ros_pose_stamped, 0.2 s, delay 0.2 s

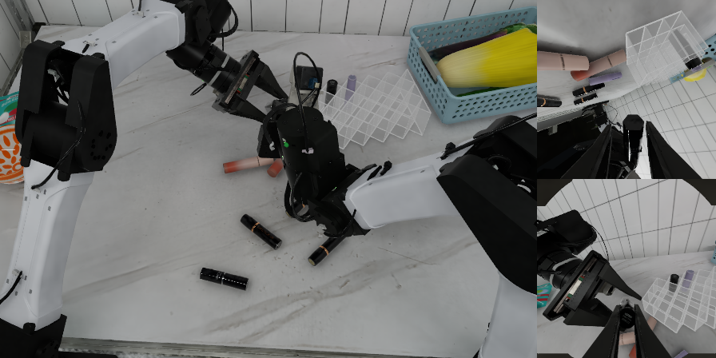R 393 -9 147, 94 25 -21, 20 -95 -25, 19. L 415 3 121, -22 -81 -54, 79 -47 39, 43. Camera -149 -21 728, 57 4 -82, 6 -100 -1
right_pose: {position: {x: 0.3930, y: -0.0091, z: 0.1470}, orientation: {x: -0.778, y: -0.002, z: -0.607, w: 0.160}}
right_gripper: {position: 0.0195}
left_pose: {position: {x: 0.4152, y: 0.0032, z: 0.1206}, orientation: {x: 0.804, y: 0.350, z: -0.299, w: 0.375}}
left_gripper: {position: 0.0430}

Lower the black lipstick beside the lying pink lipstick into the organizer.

right_pose: {position: {x: 0.3922, y: -0.0099, z: 0.1454}, orientation: {x: -0.781, y: 0.001, z: -0.605, w: 0.158}}
right_gripper: {position: 0.0111}
left_pose: {position: {x: 0.4172, y: 0.0158, z: 0.1284}, orientation: {x: 0.804, y: 0.352, z: -0.299, w: 0.375}}
left_gripper: {position: 0.0438}
